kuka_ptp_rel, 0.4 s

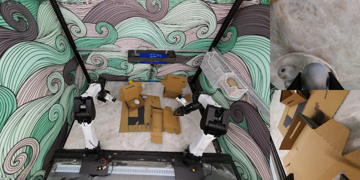R joints -15 107 77 -75 -39 -52, 306 -275 101, -2 66 -75, 51 -63 -58, 79. L joints 3 116 95 -59 1 113, 426 322 84, 17 0 -99, -92 35 -16, 42. Camera -139 30 882, 65 4 -76, 5 -100 -1

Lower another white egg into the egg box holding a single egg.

R: PTP_REL {A1 -4.35, A2 0.19, A3 -3.35, A4 0.07, A5 -4.20, A6 1.86}
R: GRIP(79.6)
L: PTP_REL {A1 -4.68, A2 -8.32, A3 -7.78, A4 -0.10, A5 0.63, A6 0.78}
L: GRIP(35.6)
